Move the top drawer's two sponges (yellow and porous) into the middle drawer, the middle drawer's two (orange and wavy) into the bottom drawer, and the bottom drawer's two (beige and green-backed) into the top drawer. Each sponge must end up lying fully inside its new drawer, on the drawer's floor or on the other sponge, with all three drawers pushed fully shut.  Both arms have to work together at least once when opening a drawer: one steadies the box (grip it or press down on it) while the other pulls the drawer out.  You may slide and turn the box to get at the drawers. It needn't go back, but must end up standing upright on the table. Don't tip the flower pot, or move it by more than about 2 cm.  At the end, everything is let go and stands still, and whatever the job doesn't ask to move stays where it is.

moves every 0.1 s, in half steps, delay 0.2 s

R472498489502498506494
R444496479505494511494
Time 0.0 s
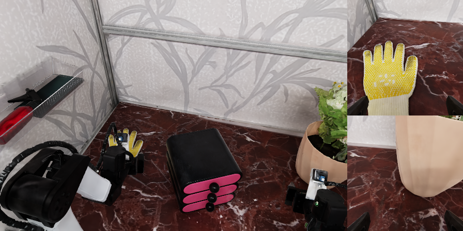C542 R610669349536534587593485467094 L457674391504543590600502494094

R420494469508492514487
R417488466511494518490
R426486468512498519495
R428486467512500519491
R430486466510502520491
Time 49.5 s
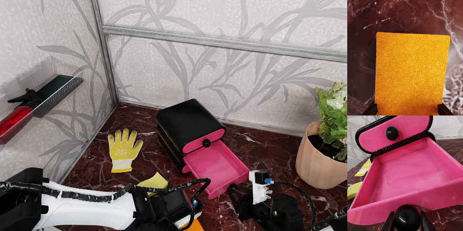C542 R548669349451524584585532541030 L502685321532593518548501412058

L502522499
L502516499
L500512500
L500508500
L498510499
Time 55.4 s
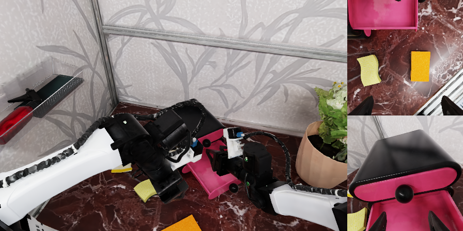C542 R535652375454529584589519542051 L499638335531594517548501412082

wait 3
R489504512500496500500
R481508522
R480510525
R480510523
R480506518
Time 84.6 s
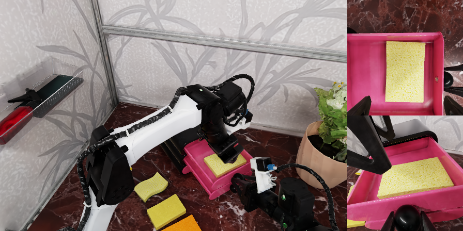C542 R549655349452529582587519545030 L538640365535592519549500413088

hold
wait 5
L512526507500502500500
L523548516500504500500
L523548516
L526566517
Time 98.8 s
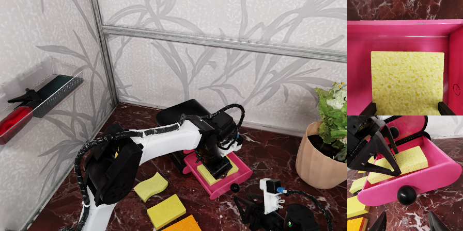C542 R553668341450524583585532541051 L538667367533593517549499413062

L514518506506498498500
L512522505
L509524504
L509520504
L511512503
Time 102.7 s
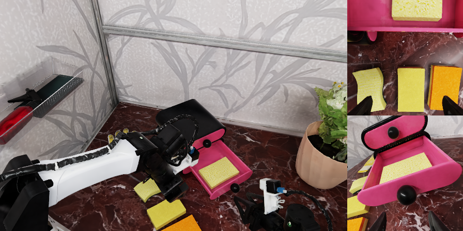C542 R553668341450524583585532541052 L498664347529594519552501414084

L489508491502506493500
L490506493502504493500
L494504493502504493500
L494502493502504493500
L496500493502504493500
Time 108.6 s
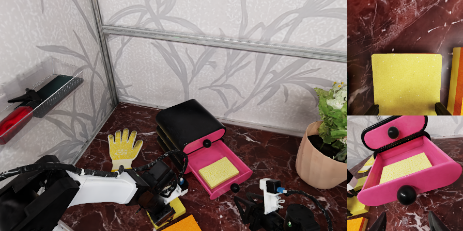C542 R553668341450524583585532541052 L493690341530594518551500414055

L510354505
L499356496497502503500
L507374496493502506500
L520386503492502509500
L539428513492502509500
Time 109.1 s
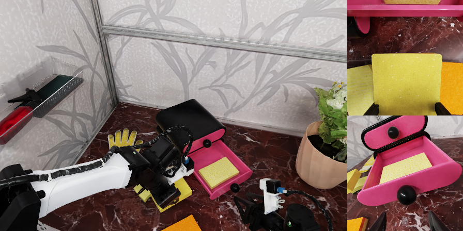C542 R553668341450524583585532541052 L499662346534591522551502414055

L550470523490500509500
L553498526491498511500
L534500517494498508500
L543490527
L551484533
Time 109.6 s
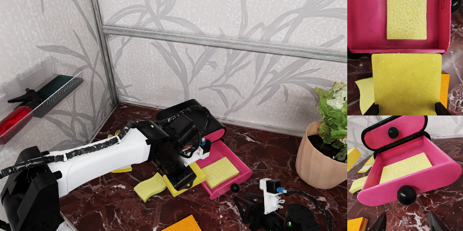C542 R553668341450524583585532541052 L510655351530594517549500413055

L571484544
L553490530
L548492530
L551488533
L572486546
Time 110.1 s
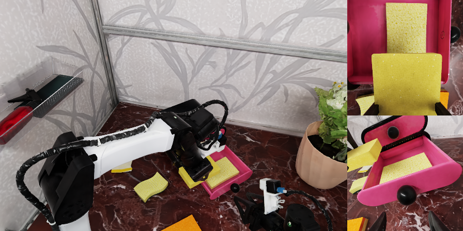C542 R553668341450524583585532541052 L521655357530594518550500413055

L551490531
L546498528
L548500528
L556498536
L540522524
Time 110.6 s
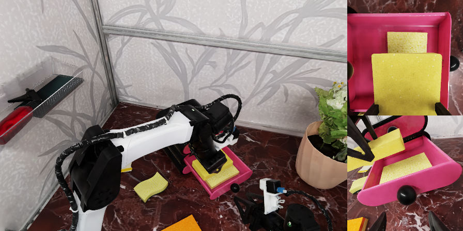C542 R553668341450524583585532541052 L534654365531593519550500413055

L515540508
L503542503
L501542504
L503538503
L504534505
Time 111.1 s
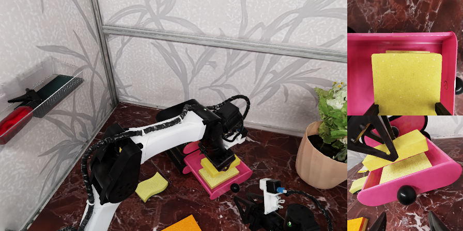C542 R553668341450524583585532541052 L539660368530594518550500413055

L504524505
L504520505
L504522505
L503522503
L501526504
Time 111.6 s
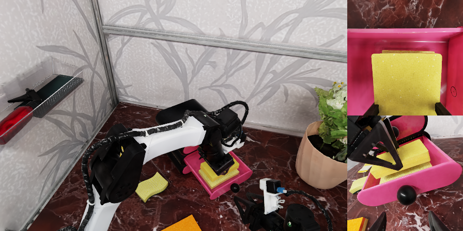C542 R553668341450524583585532541052 L539664368530594518550500413055

L501524502
L501518502
L501512504
L501508502
L501508502
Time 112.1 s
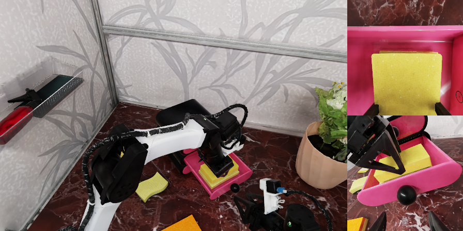C542 R553668341450524583585532541052 L539667368531593518550500413055

L498508501
L498508501
hold
hold
hold
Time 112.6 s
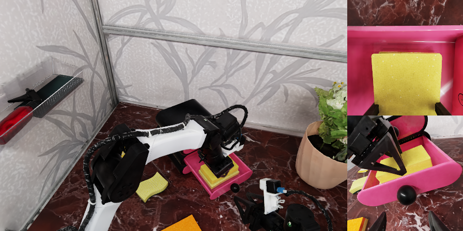C542 R553668341450524583585532541052 L539668368530594518550501414055

hold
L500500500500500500522
L500500500500500500522
L500500500500500500514
hold
hold
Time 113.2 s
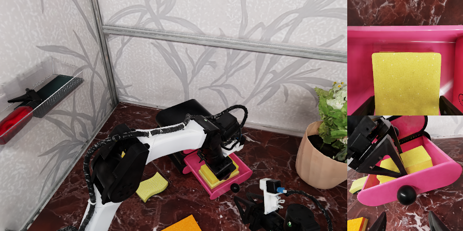C542 R553668341450524583585532541052 L539668368530594518550501414076

hold
R487504520 L495470497
R477506542 L490440495
R478510540 L490438495
R480514533496498499500 L470430484
R481516522 L447436470
R480516525 L430434460
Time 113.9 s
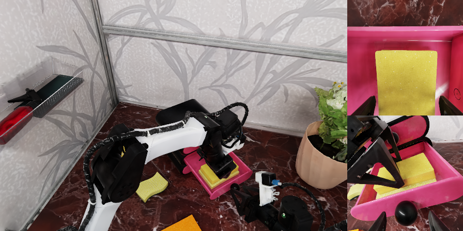C542 R551667348450522584585532542052 L539665368529594518550500414076

R475522528494500500500 L424436455
R472526531491500498500 L423446456503502495500
R469524536491500498500 L418462455
R465522546491500498500 L417468460
R463522551491500498500 L420466461504502493500
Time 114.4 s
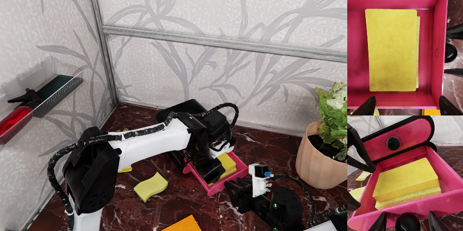C542 R547666355449521583584531543052 L524659358527595516550500414076

R460524555491502498500 L424464462506502492500
R457524560491502498500 L431464462505502490500
R455524565491502498500 L437466464505504490500
R462526555491502498500 L450474471504504493500
R460526555491502498500 L472476483502504493500
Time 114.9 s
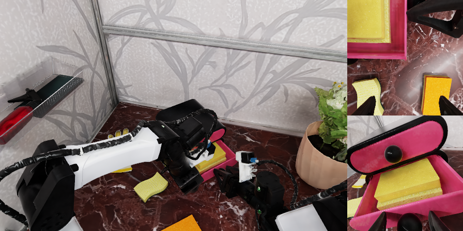C542 R539665368449521583584532544052 L508657350527595518551501414076

R458528556491502498500 L489480491500504494500
R463530546491502498500 L494484493499504496500
R469530538491502496500 L494486493
R474534531491502496500 L494486493
R472534533491502496500 L494486493
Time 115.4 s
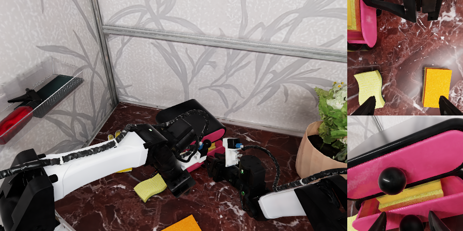C542 R532664380449520584584532544052 L505656348528594519551502414076

R472534533491500496500 L494486495
R480536518491500496500 L496486495
R487536506491500496500 L499492496
R503540480491502496500 L500496500
R515540460491502496500
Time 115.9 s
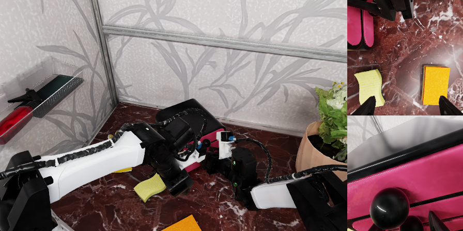C542 R529664385449521584584532544052 L505655347530594518550501413076

R527544442491502496500
R532530432
R523492458
R511488480506500505500
R505502494503500503500
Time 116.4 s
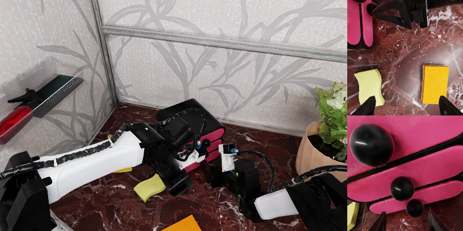C542 R532674375450530581586533540052 L504655347530594518550500413076

R506524492496502501500
R507528490
R507540490492502500500
R508546491491502498500
R506550492491502498500
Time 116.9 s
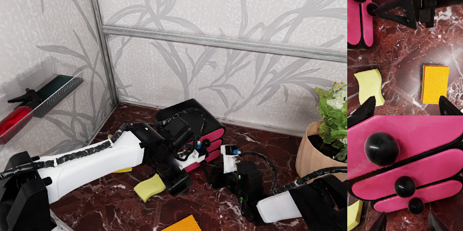C542 R532672375450527582585533541052 L504655347530594518550500413076

R506552492489502497500
R507548494491502498500
R505546494491502498500
R505546494491502498500
R505540496491502498500
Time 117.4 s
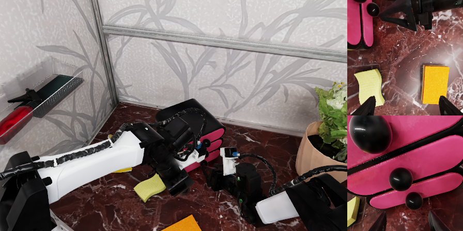C542 R533677375450530581585534540052 L504655347530594518550500413076

R503530497
R503524497
R503524497
R503524497
R503524497
R503522497
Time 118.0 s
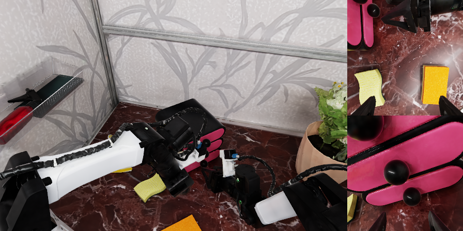C542 R533679375450532581585534539052 L505654347530594518550500413076

R502514499
R502506499
hold
hold
hold
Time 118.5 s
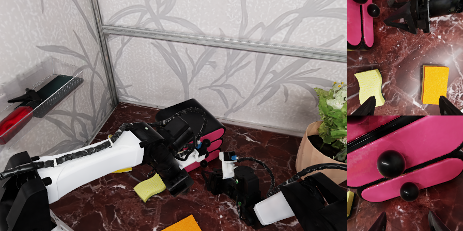C542 R533681374451534580586535538052 L505654347530594518550500413076

R496506516
R494510529
R493510531
R491506528500502500500
R492506521
R492506521
R491508513
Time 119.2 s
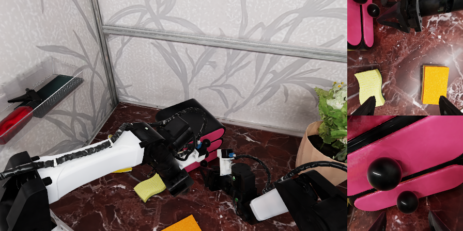C542 R531682380451532581586534538052 L505654347530594518550500413076

R490508509
R490510509
R487510512
R487510512
R490508507
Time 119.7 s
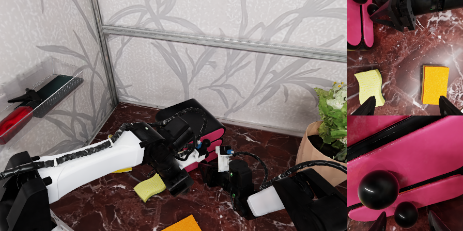C542 R530682383452531582586534538052 L505654347530594518550500413076

R492508502
R496508499
R495508497
R496508499
R493506498
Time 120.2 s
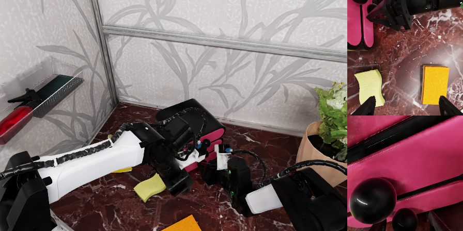C542 R530682384452532582586534537052 L505654348530594518550500413076

R496506499
R498504499
R498502499
hold
hold
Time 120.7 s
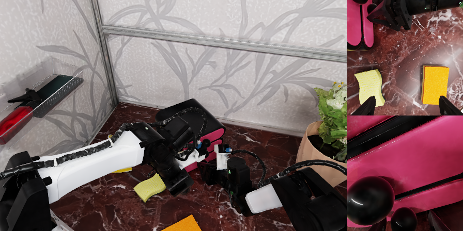C542 R530683384452533581586535537052 L505654348530594518550500413076

hold
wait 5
R498498501502500499460
R500500500502500499460
R500500500500500500466
R504502501500502500470
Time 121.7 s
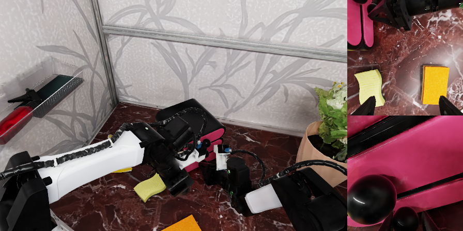C542 R529683384452533581586535537030 L505654348530594518550500413076

R504502501500502500470
R504500501500502500470
R518502476
R533502449
R533502449
R538502437
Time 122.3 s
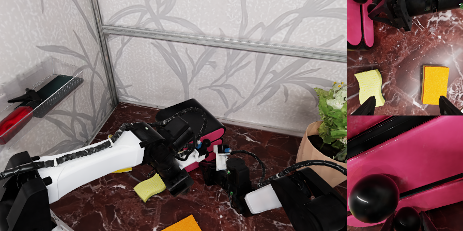C542 R530683382452532582586535537030 L505654348530594518550500413076

R540502432
R544504423
R547504419
R549504419
R548504421
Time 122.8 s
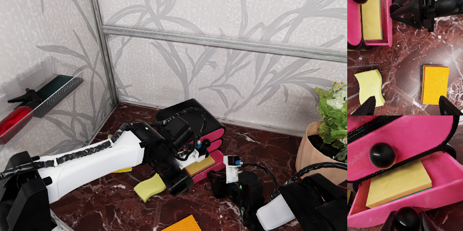C542 R537683370452531582586535537030 L505654348530594518550500413076

R544504429
R539504441
R533504449
R529504456
R523502466
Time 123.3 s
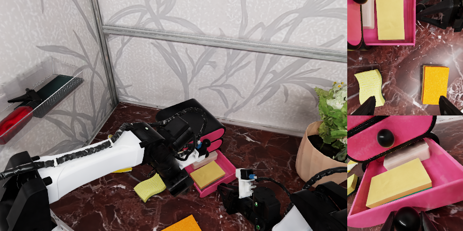C542 R544683357452531582586535537030 L505654348530594518550500413076

R521502471
R519504473
R521504473
R521502473
R521502473
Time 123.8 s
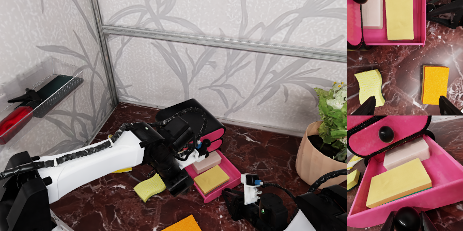C542 R547683353452531582586535537030 L505654348530594518550500413076

R519502473
R517502478
R514502483
R511502486
R511502488
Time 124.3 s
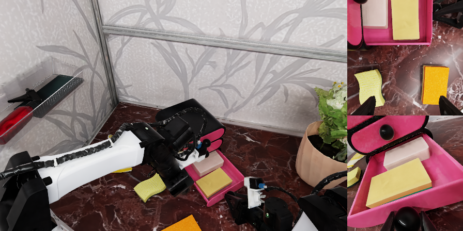C542 R549683351452531582586535537030 L505654348530594518550500413076

R511502488
R510502491
R505502494
R503502495
R501502496
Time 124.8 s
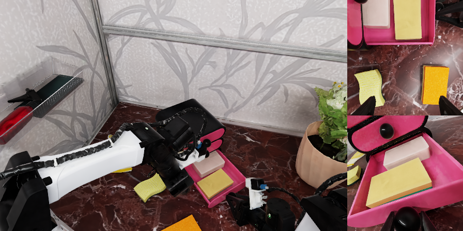C542 R550683350451532581586535537030 L505654348530594518550500413076

hold
hold
hold
L524510512
L551520525
L554522528
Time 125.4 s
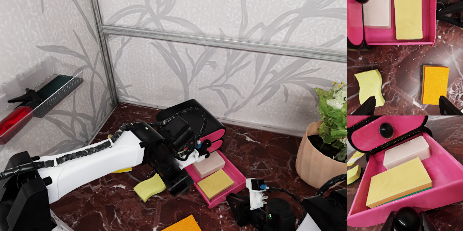C542 R550683349452533581586535537030 L505655348530594518550500413076

L563524531501500498506
L567520530503500497506
L582520537505500494500
L564518527
L562520526
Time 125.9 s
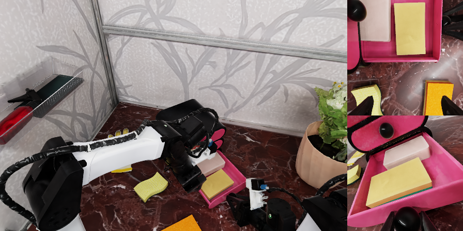C542 R550683349452533581586535537030 L517661355529594517550500413081

L562518528
L569520530
L562522526
L539516512
L532510509500500500506
